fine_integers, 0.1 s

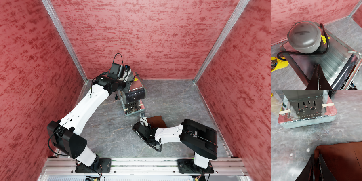R 260 15 18, 72 17 -68, 21 -98 -2, 10. L 408 114 288, 62 -28 -73, -42 -91 0, 0. Camera -53 59 798, 64 0 -77, 0 -100 1
26021,1514,1820,-27668,-2869,-12124,1023,40813,11448,28847,27228,-6007,10723,0

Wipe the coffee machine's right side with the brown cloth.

25598,342,2965,-27390,-3274,-12111,0,39778,11971,26099,27917,-6057,9407,0
